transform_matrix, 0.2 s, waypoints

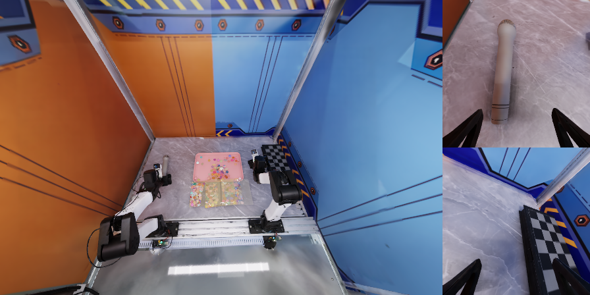R 426 -342 91, 85 -33 -41, -10 -87 49, 91. L 305 345 82, 74 8 -66, 12 -99 2, 85. Camera -130 -42 892, 65 -2 -76, -3 -100 0
right matrix: 0.516 -0.101 0.850 0.426 0.372 -0.868 -0.329 -0.342 0.771 0.486 -0.411 0.091; gripper: 0.091
left matrix: 0.658 0.121 0.743 0.305 0.093 -0.993 0.079 0.345 0.747 0.017 -0.665 0.082; gripper: 0.085

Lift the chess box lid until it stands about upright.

right matrix: 0.589 -0.098 0.802 0.448 0.517 -0.717 -0.468 -0.368 0.621 0.690 -0.372 0.098
left matrix: 0.734 0.157 0.660 0.275 0.130 -0.987 0.091 0.362 0.666 0.019 -0.746 0.088; gripper: 0.084
